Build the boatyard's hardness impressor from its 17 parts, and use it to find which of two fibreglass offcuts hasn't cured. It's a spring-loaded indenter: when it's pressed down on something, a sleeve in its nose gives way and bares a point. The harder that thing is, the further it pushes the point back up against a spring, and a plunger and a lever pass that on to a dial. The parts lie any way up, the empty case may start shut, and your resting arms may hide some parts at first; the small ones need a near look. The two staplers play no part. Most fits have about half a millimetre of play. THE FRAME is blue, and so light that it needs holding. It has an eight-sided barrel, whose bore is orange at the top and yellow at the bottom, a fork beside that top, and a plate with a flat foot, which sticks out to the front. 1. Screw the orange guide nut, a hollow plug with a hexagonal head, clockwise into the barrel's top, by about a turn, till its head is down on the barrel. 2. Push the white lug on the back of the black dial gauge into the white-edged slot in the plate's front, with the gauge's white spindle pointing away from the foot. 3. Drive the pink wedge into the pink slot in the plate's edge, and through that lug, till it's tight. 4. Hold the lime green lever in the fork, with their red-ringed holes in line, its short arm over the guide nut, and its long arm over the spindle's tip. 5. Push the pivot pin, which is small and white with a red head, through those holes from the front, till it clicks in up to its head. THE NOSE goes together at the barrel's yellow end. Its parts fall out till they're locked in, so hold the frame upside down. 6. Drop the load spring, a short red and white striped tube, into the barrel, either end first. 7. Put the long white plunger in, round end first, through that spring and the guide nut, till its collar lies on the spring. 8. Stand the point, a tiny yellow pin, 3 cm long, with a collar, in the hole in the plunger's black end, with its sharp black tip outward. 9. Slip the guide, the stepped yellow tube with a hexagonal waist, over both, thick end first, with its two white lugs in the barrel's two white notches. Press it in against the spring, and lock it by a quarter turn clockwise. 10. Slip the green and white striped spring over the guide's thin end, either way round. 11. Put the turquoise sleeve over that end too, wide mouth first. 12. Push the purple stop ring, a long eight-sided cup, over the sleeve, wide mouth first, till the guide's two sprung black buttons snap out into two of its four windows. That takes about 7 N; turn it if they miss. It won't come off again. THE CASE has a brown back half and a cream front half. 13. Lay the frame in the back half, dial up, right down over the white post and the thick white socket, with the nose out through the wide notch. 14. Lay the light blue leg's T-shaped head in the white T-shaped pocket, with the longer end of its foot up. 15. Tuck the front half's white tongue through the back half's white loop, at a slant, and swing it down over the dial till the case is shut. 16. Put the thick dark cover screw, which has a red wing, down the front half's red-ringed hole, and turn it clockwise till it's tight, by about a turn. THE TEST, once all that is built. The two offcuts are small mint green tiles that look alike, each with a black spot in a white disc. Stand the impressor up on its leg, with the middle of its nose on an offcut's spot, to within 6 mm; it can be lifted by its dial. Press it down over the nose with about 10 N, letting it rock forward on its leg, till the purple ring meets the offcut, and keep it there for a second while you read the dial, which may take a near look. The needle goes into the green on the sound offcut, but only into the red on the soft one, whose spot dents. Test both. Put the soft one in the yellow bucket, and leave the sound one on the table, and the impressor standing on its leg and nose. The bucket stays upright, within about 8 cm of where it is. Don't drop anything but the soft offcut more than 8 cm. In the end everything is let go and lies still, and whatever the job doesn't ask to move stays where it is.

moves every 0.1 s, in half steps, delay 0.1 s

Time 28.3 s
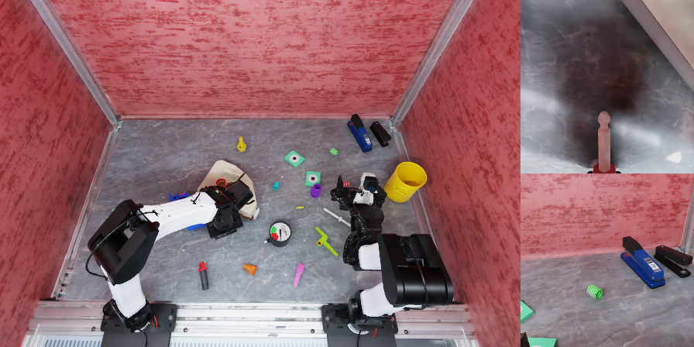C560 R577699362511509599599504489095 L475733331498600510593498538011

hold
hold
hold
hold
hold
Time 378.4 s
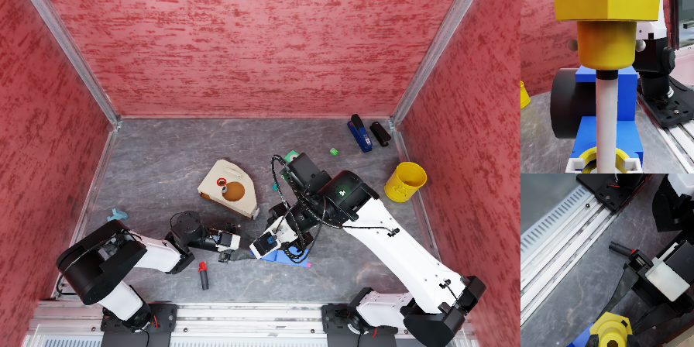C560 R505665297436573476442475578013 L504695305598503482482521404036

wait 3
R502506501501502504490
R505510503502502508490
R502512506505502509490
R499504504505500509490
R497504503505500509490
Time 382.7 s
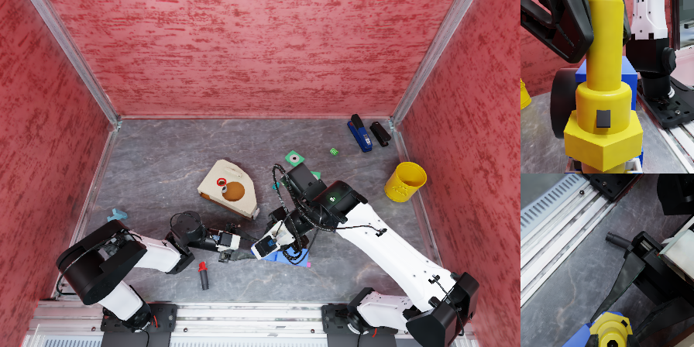C560 R505677300434572477443473577014 L504695305598503482482522404036

R499506502
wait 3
R501504502
R501506502
R501508502501500502490
R501510502
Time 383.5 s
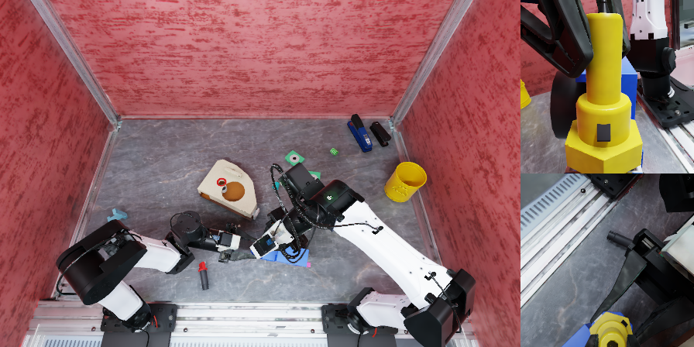C560 R504678301435572476443474578014 L504695305598503482482521404036

R501508502
R501506502501502504490
R501506502
R501506504
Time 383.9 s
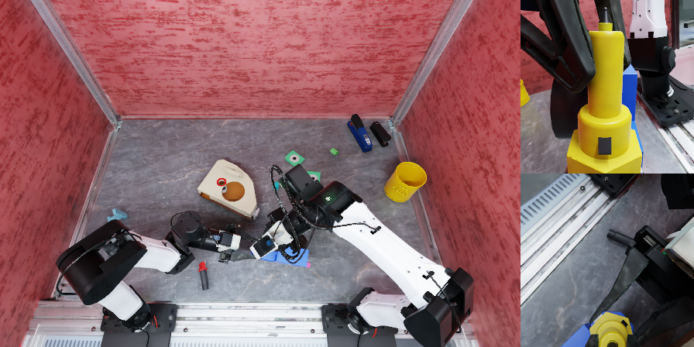C560 R504680301435572476443474578014 L504696305598504482482520404036

L500496500
L500494500
L500494500
L500494500
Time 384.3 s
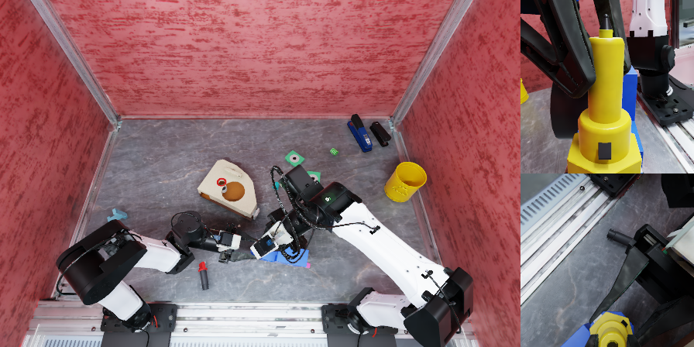C560 R504681301434572476443474578014 L504696305598504482482520404036

L500494500
L500494500
L500496500
hold
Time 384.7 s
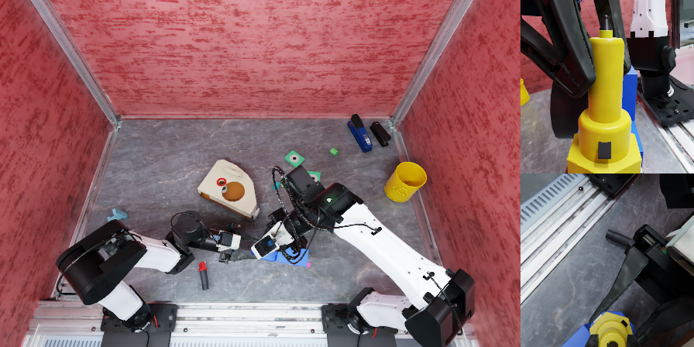C560 R505681301434571477443473578014 L504696305598504482482520404036

hold
hold
hold
R501504502499504502490
R501506504497510505490
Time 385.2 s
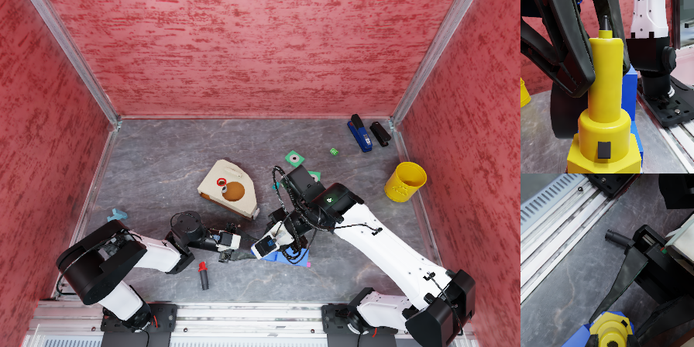C560 R505681301433571477444472578014 L504696305598504482482521404036

R501506502497516505490
R500504500495522505490
R498504501493528506490
R498504501493534504490
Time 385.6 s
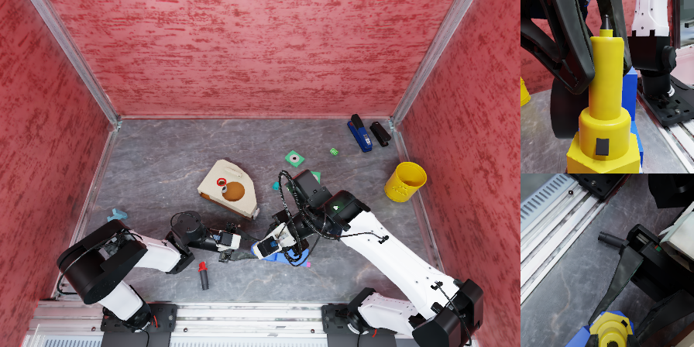C560 R505681301428568482451470582014 L504696305598504482482521404036

R497504503493538504490
R497504505493542504490
R498504509493546504490 L501498502
R499504513491550505490 L502498506
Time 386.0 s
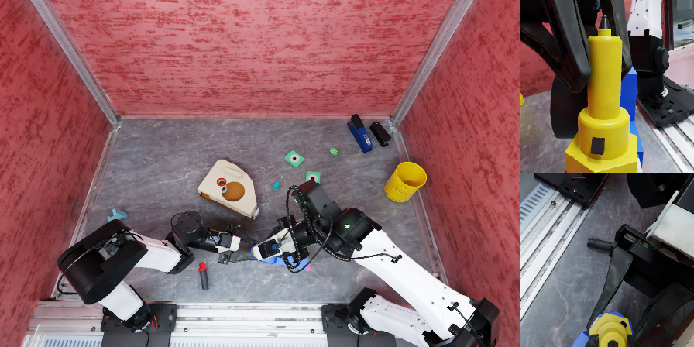C560 R505681299423563492466470589013 L504696303598504479479521404036

R498504515491550505490 L502498508
R498504515491550505490 L502498508
R498506515492538502490 L501500504
R498508513493526498490
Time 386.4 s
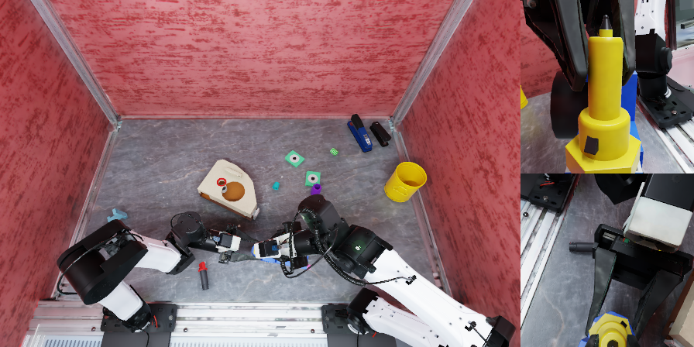C560 R505680300420559507486470594013 L505695304598503481481522404036

R499508511493516496490
R498510507495510495490 L499504496
R499510502495506495490 L498504494
R499510502497504497490 L498504494
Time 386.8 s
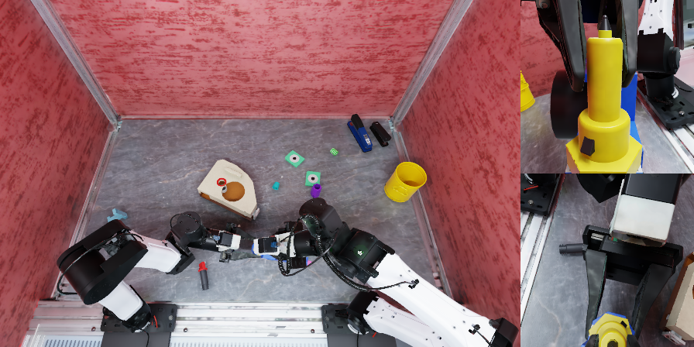C560 R505680301420559512494472596013 L505695305599503484484523404036

R500510500 L498504494
R500510500 L498504494
R501508498 L498504494
R502508499 L500502494
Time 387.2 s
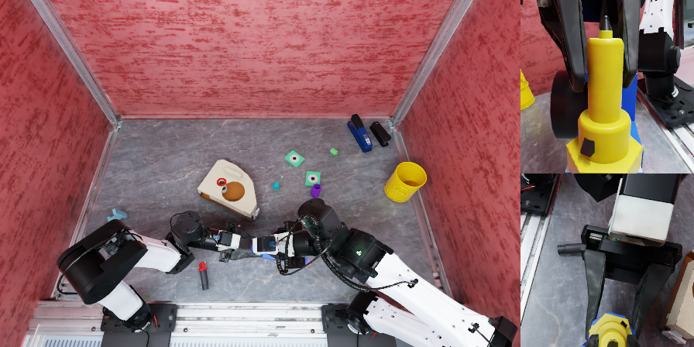C560 R504680302420559513495472596013 L504695305599503484483522404036

R501506498 L501502496
R502504499
R502504499
R502504499
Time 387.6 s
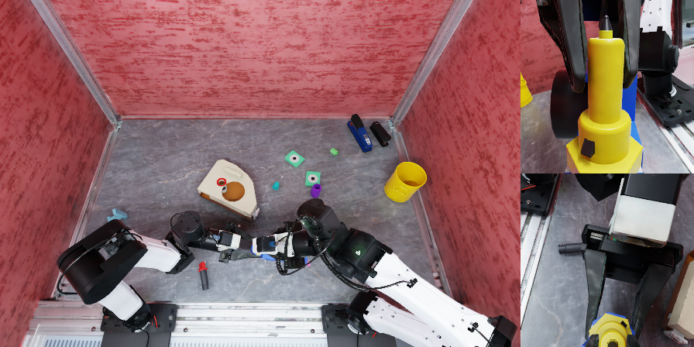C560 R504681301420559513495473596013 L504696305598504483483521404036

R502504499
hold
R502504499
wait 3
R502502499498510501490
R499500498495522504490
R500500500495532505490
R501498504493540506490 L501496502
R502498508492544509490 L502496506
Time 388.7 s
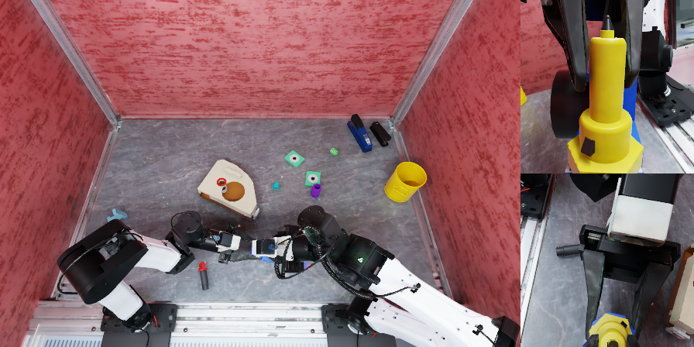C560 R504681300421558518502473596013 L504696304598504480480520404036

R501498512491546511490 L500496508
R502496514491548511490 L501496510503494497490
R504496513491548513490 L501496510
R503496512491548513490 L500496508
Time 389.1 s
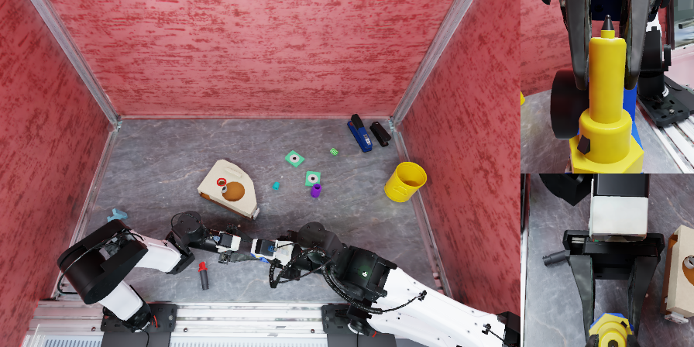C560 R504681300423555532522476595013 L504696304598504480480521404036

R503496512491548513490 L500498506
R503496512491546513490 L499498504
R503498512489546513490
R503500510489546513490
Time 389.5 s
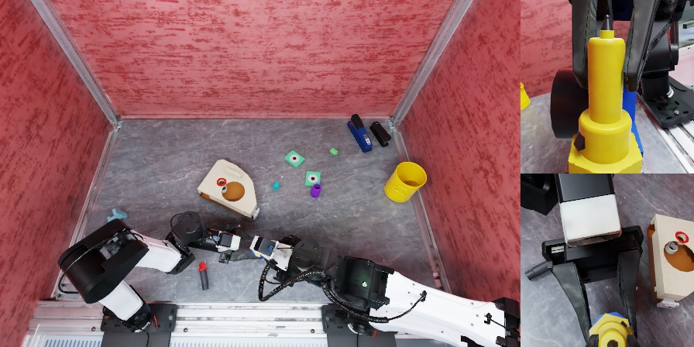C560 R504680300429552546542478588013 L504695305598503482482522404036

R504502507489546513490
R504502507489546513490
R504500505489546513490
R504500505489544513490
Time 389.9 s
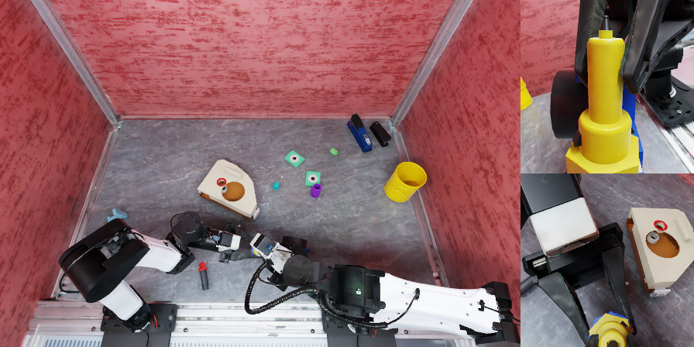C560 R504681301437550559560483578013 L504696305598503483482522404036

R505498505489544513490
R505500503487542514490 L501500496
R504500501487542514490 L500500494
R504500501487542514490 L500500494
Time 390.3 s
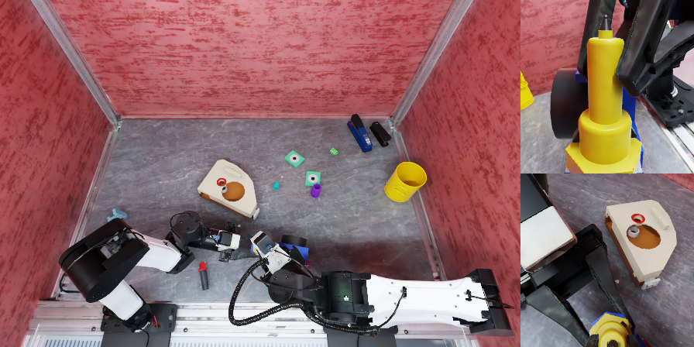C560 R504681301448548570576488564013 L504696306599503483483522404036

R506500498489542513490 L500500494
R506498498491530511490 L500498494
R506494498490518509490 L500498494
R506498498491510507490 L501496496
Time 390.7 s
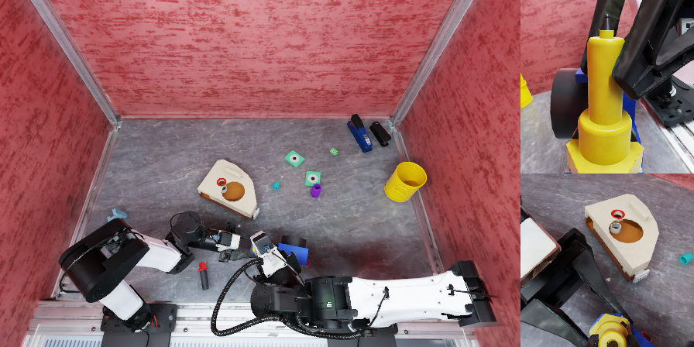C560 R504681301458548577585492551013 L504696305598503483482521404036

R504496499491506507490 L502496499
R504498501493506506490 L501496502
R502496501493506506490 L501496502
R502496501493506506490 L501496502
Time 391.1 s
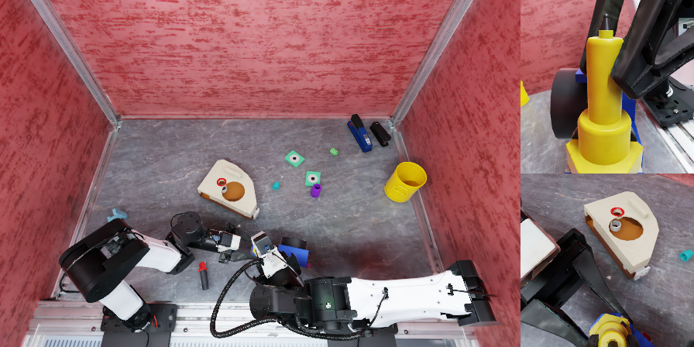C560 R504681301459549577586493551013 L504696304598503482482521404036

R502496501493506506490 L501496502
R502496501493506506490 L501496502
R502496501493506506490 L501496502
R505494503495502505490 L501496502
R505492505497500505490 L501496502
R505490505499496502490 L501496502
R505488505499494502490 L499496502
R505490503497496503490
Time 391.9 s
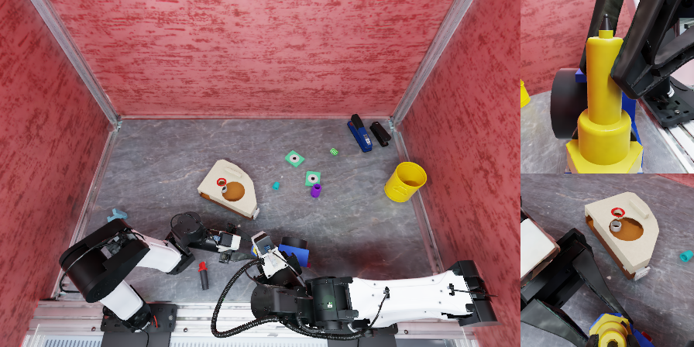C560 R504681301458548577585493551013 L504696305598503482482521404036

R505492503
R504494501
R504496501 L498504501
R504496501 L498504501
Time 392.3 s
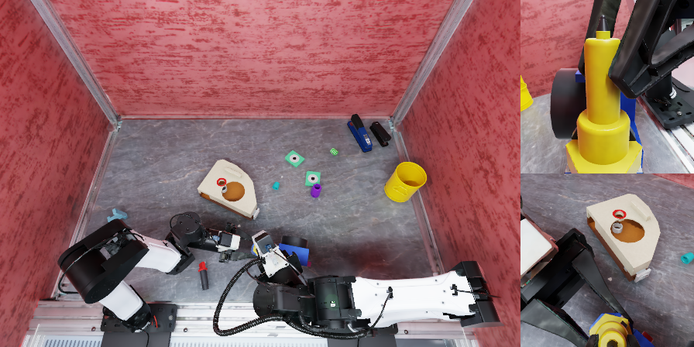C560 R504680301457548576585493552013 L504695305599502483483522404036

R504496501 L499504498
R502496501 L499504498
R502496501 L499504498
R502496501 L500504500
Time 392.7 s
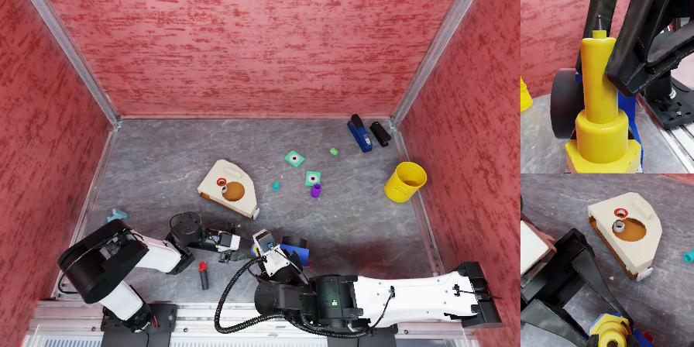C560 R504680301456549575585495553013 L504695305598502483483522404036

R502496501 L499504498
L501504498
L501504498
R500496500 L499504498
R500496500 L500504500
R500496500 L500504500
R500496500 L499504498
R500496500 L499504498
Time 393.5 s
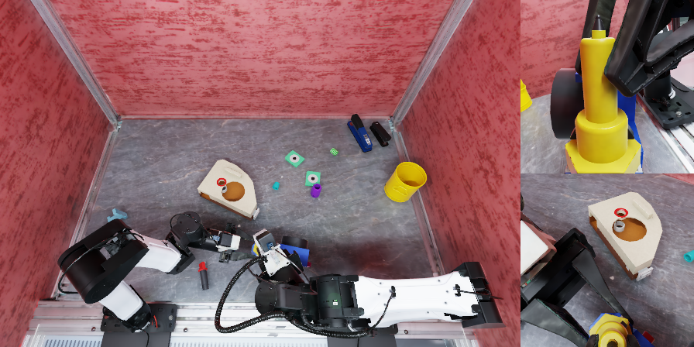C560 R504680301456549575585495553013 L505695305598502482482523404036

R500496500 L499504498
R500496500 L500504500
L498504501
L498504501
L499506498
L499506498
L499506498
L498504501
L500504500
L499504498
L499504498
L498504501
L498504501
R501500502500500500514 L500502500
R501502502500500500514 L501500498
R507492488500500500511
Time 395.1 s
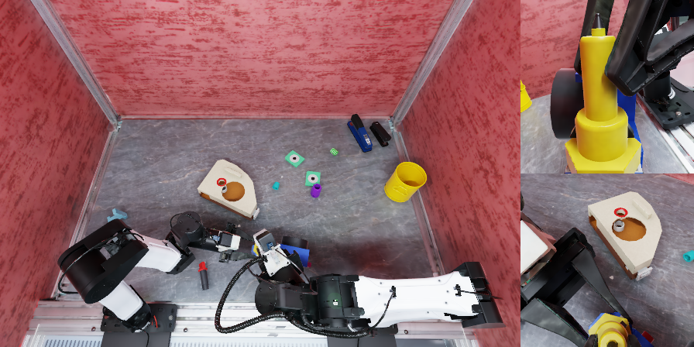C560 R505680301457550575585494553020 L505695304598502481481523404036

R505480474
R520462459497500503500 L500500506
R532448451497502503500 L500500508
R540454493492506494500 L502500506
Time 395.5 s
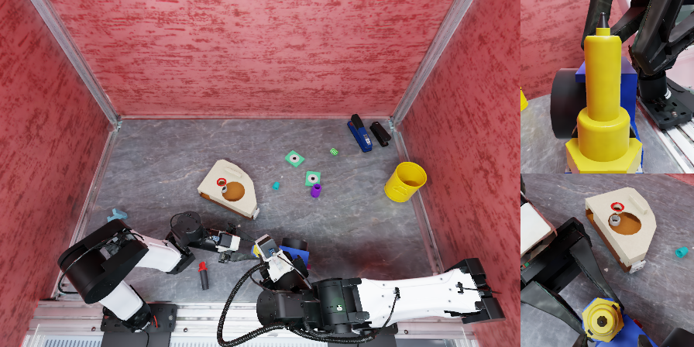C560 R508677297458551575584490554026 L504695304598502480480522405036

R548472538489512482500 L502500506
R547492563489512476500 L502500506
R538498560484504473500 L500500506
R526502555480494473500 L502500506
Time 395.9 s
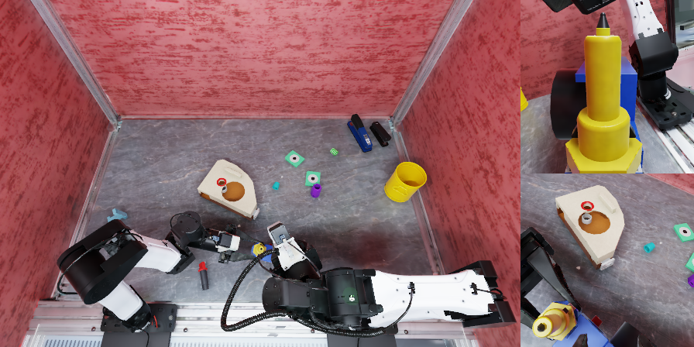C560 R516672303471555578587483545026 L504695304598503480480522404036

R513500546479490477500
R507506548475486478500
R500512552473482477500
R501516554473484479500
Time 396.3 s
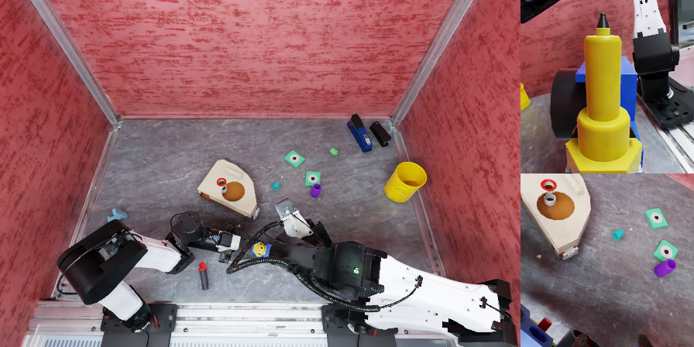C560 R524671314484565574586473542026 L505695304598503482481522404036

R498516557472480483500
R498516557474478489500
R500514565474480491500
R502512564476478496504
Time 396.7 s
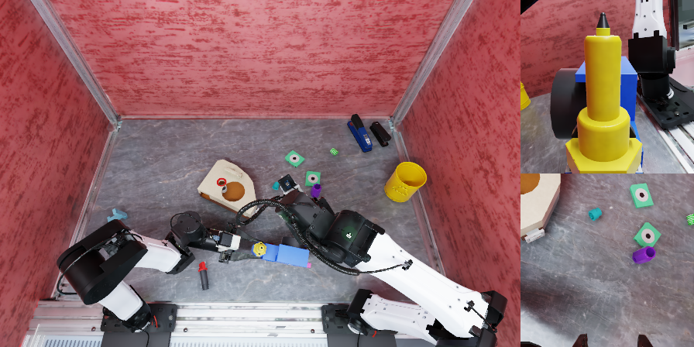C560 R531674326496576565583466545026 L505695304598503482482522404036

R502510566477478500500
R507510567478478504500
R507504569481478507500
R508502571484478511500
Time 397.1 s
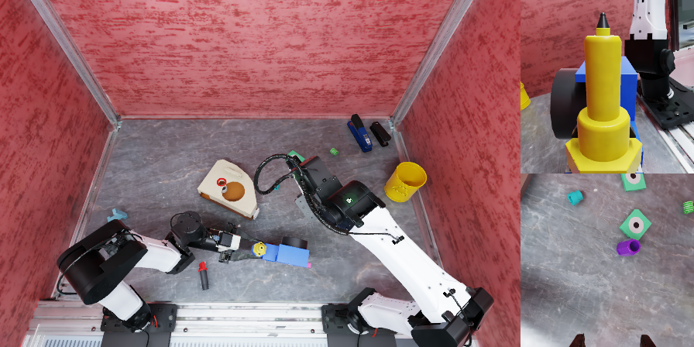C560 R539676337501584555580467550029 L505695304598503482482522404036

R508498571485478513500
R505492576487478514500
R502486580488478516500
R500484581490478517500
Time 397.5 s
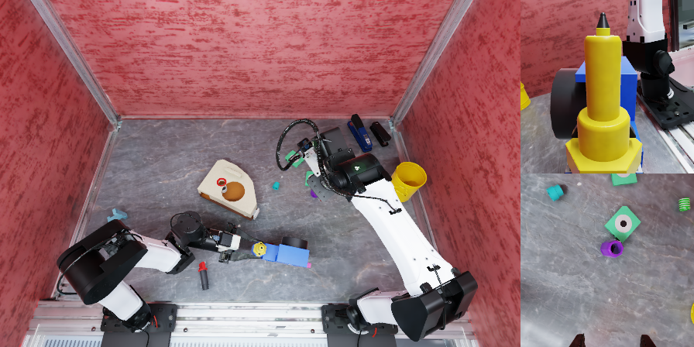C560 R546676348501588547579471554029 L505695304598503482482522404036

R501486583491478519500
R502488580491478519500
R503490582491480519500
R507496581491480519506
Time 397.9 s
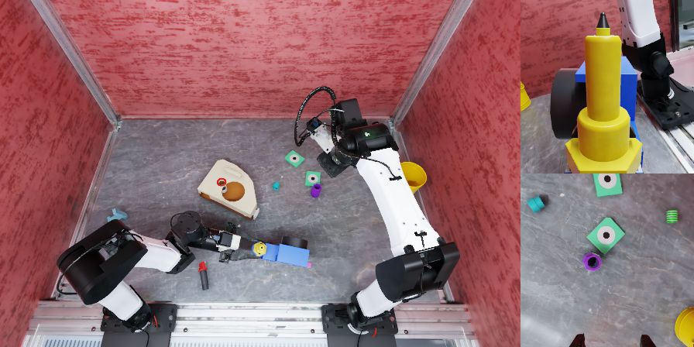C560 R552673361497591541578476558029 L505695305598503482482522404036

R510502578491482521506
R515506575491482521500
R518516572492484523500
R522524571495484524500
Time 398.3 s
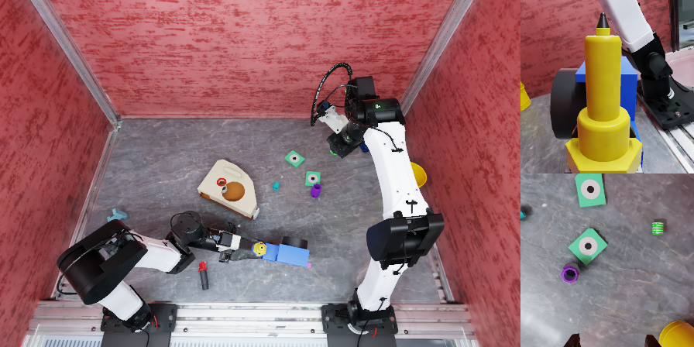C560 R559672374492593537577482561035 L505695305598503482482522404036

R523530566495484524500
R521540565497484526500
R519548565501484525500
R516554562501486525500
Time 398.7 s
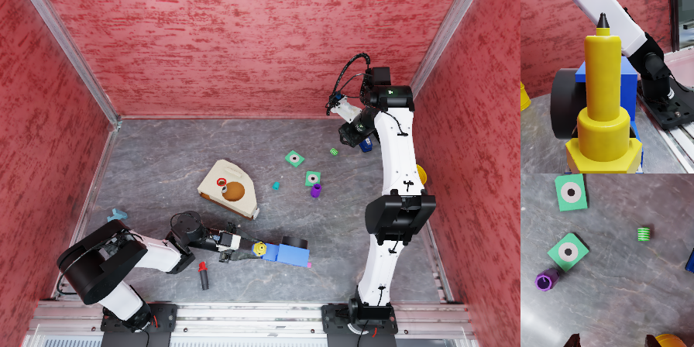C560 R567677384487594533576488563035 L505695305598503482482522404036

R510560564505486524500
R505564569509488524500
R503568568511488524500
R501576568513490523500 L502510501492500502490
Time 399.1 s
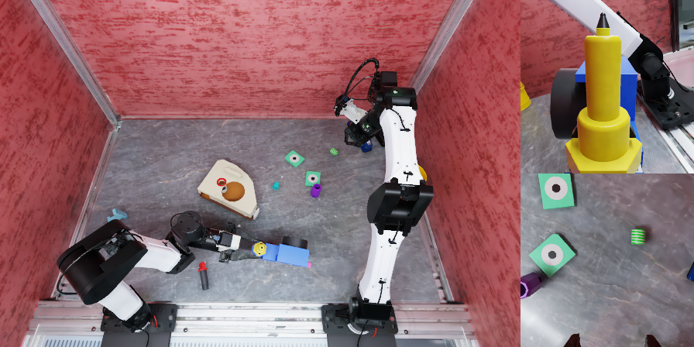C560 R573686390482594530576494565035 L505695305598503482482522404036

R501586568512490521500 L505518503481498507490
R500590566512490521500 L507524504474498510490
R502590566516490520500 L509530504466498514490
R503590562517492522500 L511534503463498515490
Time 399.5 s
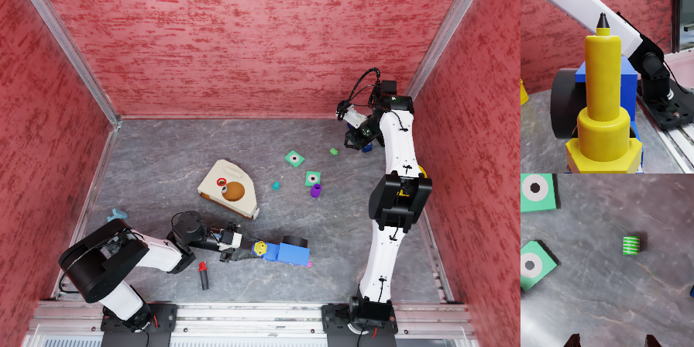C560 R576698396478593530575497566035 L505696305598503482482516403036

R501584556516492520500 L511536501463500515490
R498560552518492520500 L506532500470500513490
R488554547518492518500 L506528500472500512490
R483548542515492516500 L504524499476500511490
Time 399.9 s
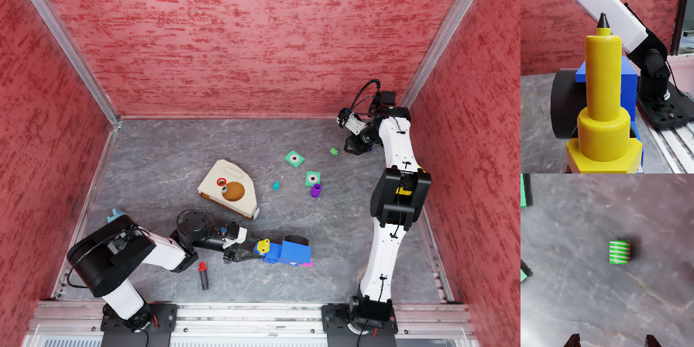C560 R579710400475591532575498566035 L506699306598506483483502402036

R482546538513492517500 L506522498477500509490
R481546535511492518500 L503524497479500508490
R481544528509494516500 L503524497481500507490
R480540524509494516500 L503518497485500506490
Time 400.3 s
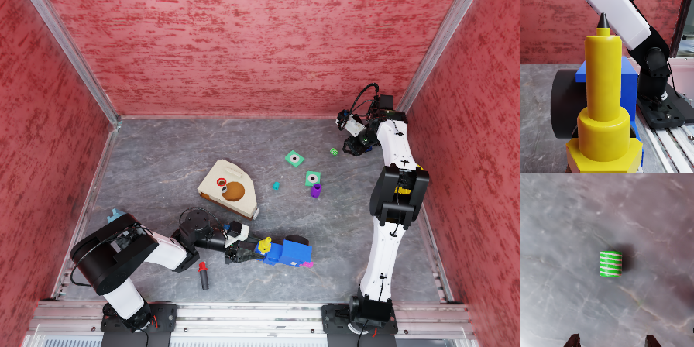C560 R579714403474590534574496567035 L507701307598508483483493402036

R482536524509494516500 L503514497487500506490
R482536524509494516500 L503514495487502506490
R479536523507494517500 L503516495487502506490
R481536520507494517500 L503516495487502506490
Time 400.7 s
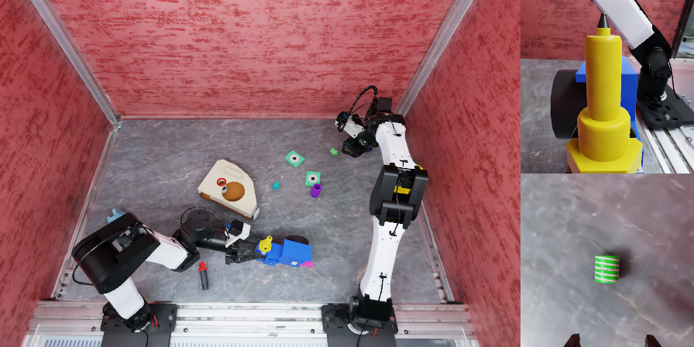C560 R579717404473590535574496567035 L507702307598508483484489402036

R480532518507494517500 L503516495489502505490
R480526516506494515500 L501514496491502505490
R482522516506494515500 L500514494493502504490
R481520514504494515500 L500514494493502504490
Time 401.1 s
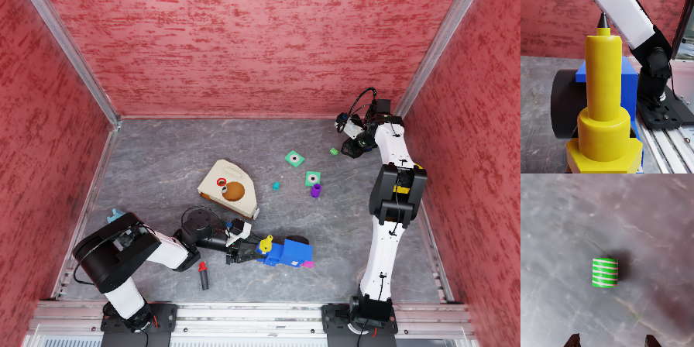C560 R579719404473590535574496567035 L508702307598509483484487402036

R481520514504494515500 L500514494493502504490
R481520514504494515500 L500512494495502504490
R483514513506496513500 L499508496
R486504510505496511500 L499504496
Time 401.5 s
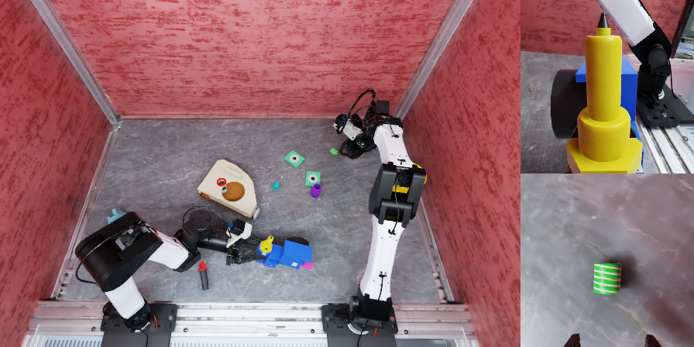C560 R578722405470589535574498568035 L508704307598510482484484403036

R491496505504498507500
R495496504
hold
hold
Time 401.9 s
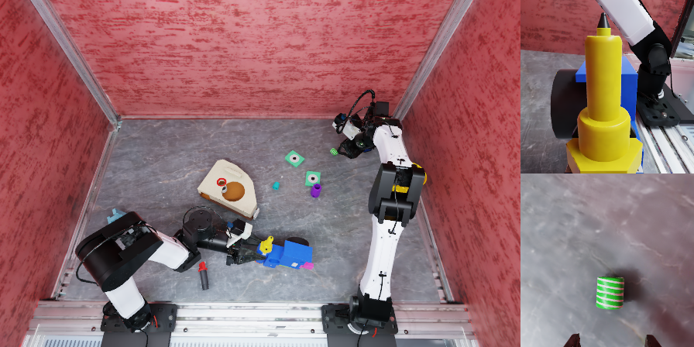C560 R576721406466587537573499569035 L508704306598510482484484403036

R503502497
R503502497
R501502498
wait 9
R491518505
R482530511500504500500
R480536516
R479538521
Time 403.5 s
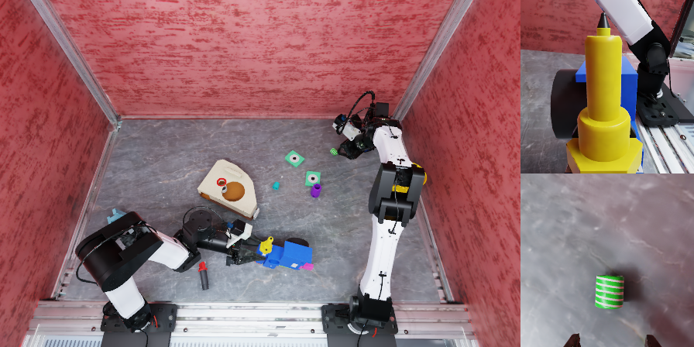C560 R576724406467587536574500568035 L508704306598510482484484403036

R479530523
R481522522504502499500
R485516521
R489512520
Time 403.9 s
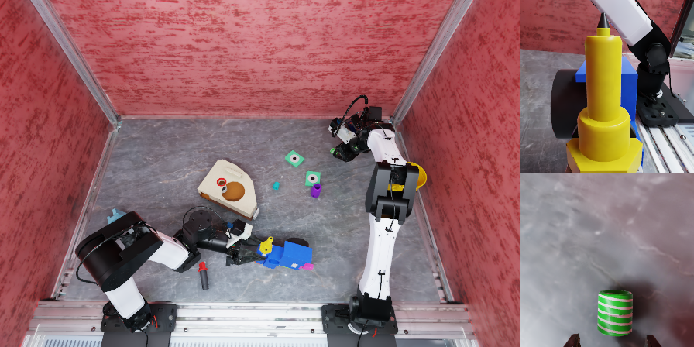C560 R574729408467588535574501567035 L508704306598510482484484403036

R489510520506502498500
R490506522506502498500
R488506522508500500500
R487506520506500500500
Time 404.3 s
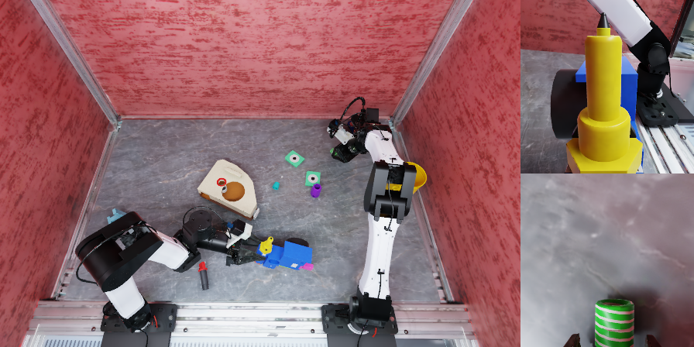C560 R573732408468588535575501566035 L508704306598510482484484403036

R490502517506500500500
R492498515
R492494515
R491494513
